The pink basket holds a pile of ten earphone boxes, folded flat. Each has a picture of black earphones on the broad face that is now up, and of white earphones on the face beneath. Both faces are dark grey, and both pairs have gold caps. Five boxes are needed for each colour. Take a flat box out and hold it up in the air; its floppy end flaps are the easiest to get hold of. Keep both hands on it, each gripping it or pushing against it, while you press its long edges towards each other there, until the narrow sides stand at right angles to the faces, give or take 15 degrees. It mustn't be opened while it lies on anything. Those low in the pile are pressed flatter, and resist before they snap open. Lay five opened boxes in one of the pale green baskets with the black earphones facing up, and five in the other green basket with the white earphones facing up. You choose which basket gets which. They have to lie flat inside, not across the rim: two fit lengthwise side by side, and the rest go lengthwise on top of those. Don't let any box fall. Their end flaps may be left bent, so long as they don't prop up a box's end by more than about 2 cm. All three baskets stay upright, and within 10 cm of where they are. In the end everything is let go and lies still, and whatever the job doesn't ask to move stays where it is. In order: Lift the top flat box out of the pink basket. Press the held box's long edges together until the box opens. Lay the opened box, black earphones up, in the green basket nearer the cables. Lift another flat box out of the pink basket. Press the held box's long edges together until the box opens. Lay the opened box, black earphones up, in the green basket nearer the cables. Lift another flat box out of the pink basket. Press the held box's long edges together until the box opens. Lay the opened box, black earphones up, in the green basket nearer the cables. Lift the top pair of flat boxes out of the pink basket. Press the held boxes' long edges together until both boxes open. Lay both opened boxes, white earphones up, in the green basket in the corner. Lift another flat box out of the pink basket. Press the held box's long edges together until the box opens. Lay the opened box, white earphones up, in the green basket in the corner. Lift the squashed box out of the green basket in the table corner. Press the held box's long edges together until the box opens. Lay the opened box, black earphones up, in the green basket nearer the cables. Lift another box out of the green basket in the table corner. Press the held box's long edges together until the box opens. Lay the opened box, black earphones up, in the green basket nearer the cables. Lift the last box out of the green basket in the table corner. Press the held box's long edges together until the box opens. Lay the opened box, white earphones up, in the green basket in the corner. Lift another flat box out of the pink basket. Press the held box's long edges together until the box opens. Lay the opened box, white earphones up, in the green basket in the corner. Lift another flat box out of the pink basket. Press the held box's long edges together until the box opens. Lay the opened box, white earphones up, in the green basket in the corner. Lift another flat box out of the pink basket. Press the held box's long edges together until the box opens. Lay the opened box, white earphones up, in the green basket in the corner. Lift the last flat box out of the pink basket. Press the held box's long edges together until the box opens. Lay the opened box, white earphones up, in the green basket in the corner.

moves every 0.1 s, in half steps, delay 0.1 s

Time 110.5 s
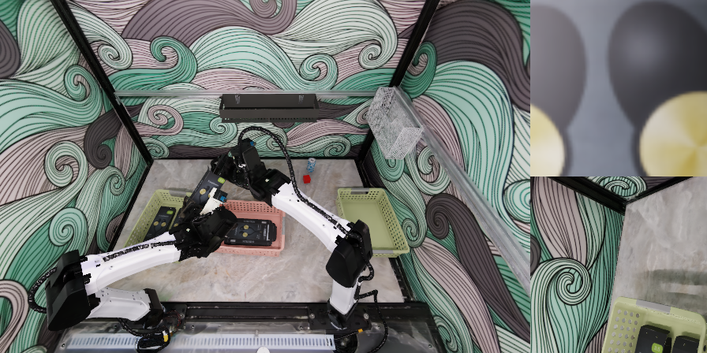C549 R457634382435541564562577514065 L436655363456519588561578514070

R502496501
R502494501
R502494501
R502496501 L503498504
R502494501 L503498504
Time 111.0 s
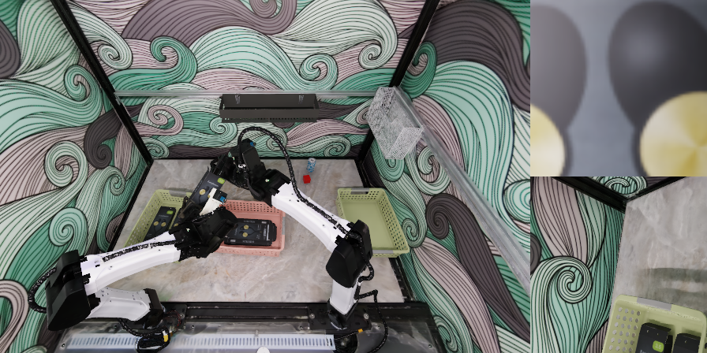C549 R457634382434541563562577514065 L435655362456519588561578514070

R502496501 L503498504
R502496501 L504500502
R502496501
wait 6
R498496499500500500519 L500498500
R498494499500500500519 L500496500
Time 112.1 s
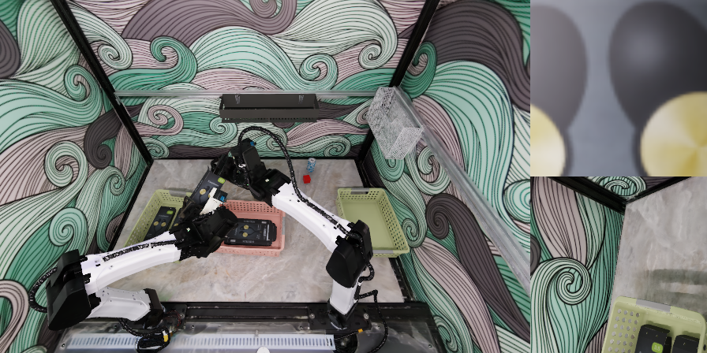C549 R457634382435541564562577514068 L436655363456519588561578514070

R521486495500498496513 L480514496495498502500
R544484495500498491500 L455532491489496503500
R543506492501488473500 L423548508469490503500
R539528496505482457500 L395558524451484502500
R521564495506470439500 L381560533435482498500
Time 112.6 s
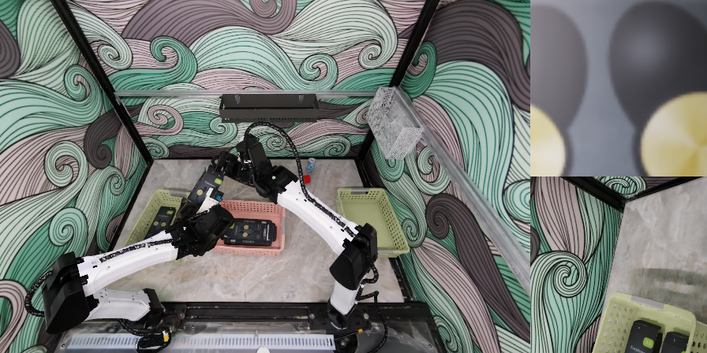C549 R461629381434542562566572521083 L430659364454528585563577509070

R508602493505462425500 L382560531422484491500
R506634494501454416500 L387566515418488482500
R508656493498452412500 L390578496414492473500
R517658486496446413500 L397584471418494462500
R524648481496442416500 L405582457422494450500
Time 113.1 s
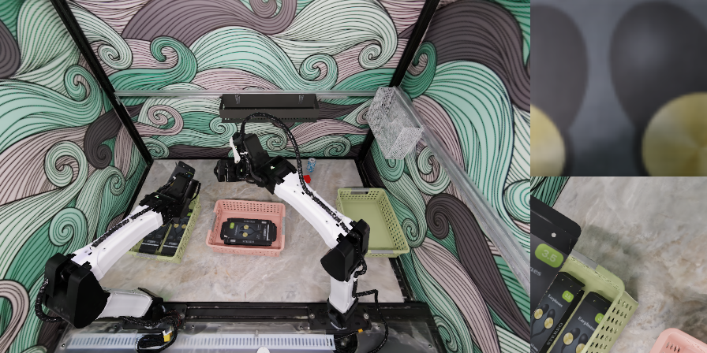C549 R463638379441561552580538546083 L403668372448564556574567492070

R530636475495436422500 L418578446433494440500
R533636470491434424500 L431576439441492433500
R535636465488430427500 L445580433455492425500
R538638460484428430500 L457580433467490420500
R543638455481424435500 L487558449478498440500
